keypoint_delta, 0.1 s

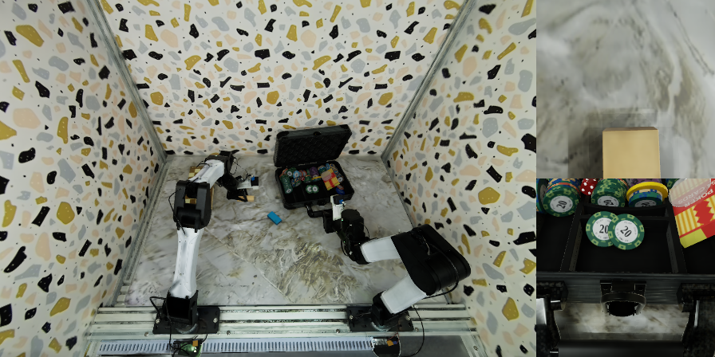R 263 802 507, -18 44 88, 98 -1 21, 47. L -86 845 608, 52 86 -2, 0 -2 -100, 23. Camera 877, 1 76 65, 100 -2 0

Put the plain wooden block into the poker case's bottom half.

R500500500504500501496500499 L508448490513495532503495509
